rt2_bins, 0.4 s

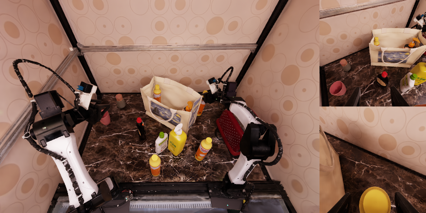R 524 -246 224, 75 44 -50, 51 -86 -1, 67. L 255 295 435, 78 -47 -41, -51 -86 0, 47. Camera -129 60 881, 64 -1 -77, -1 -100 0

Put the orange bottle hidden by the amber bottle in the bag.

0 128 128 128 128 128 128 75 128 128 128 128 128 128 128
